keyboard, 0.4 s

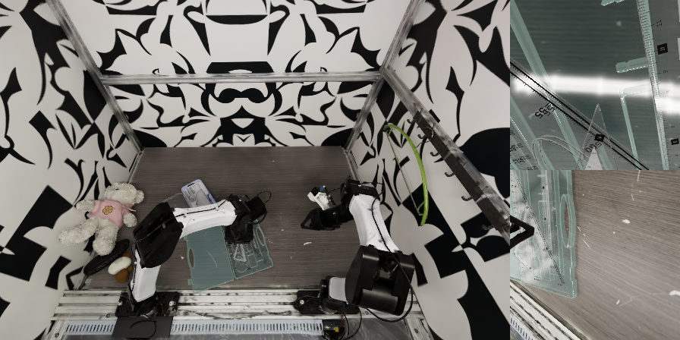R 188 735 336, -61 79 6, 78 58 24, 40. L -60 854 321, -2 100 -6, 100 2 4, 32. Camera 889, 0 78 62, 100 0 0

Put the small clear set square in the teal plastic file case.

L> f10 s1 x4
